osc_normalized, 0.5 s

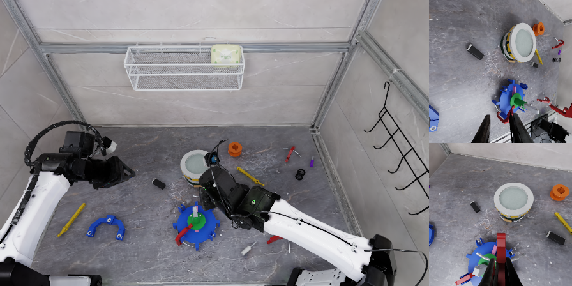R 261 -43 242, 69 33 -64, 35 -93 -10, 10. L 310 214 230, 39 -50 -77, 6 -82 56, 20. Camera -120 -51 885, 65 -1 -76, -2 -100 0

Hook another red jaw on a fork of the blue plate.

[-0.265, -0.071, -0.004, -0.194, 0.177, 0.310, 1.00, -0.082, 0.140, 0.046, 0.102, -0.161, -0.054, 0.55]
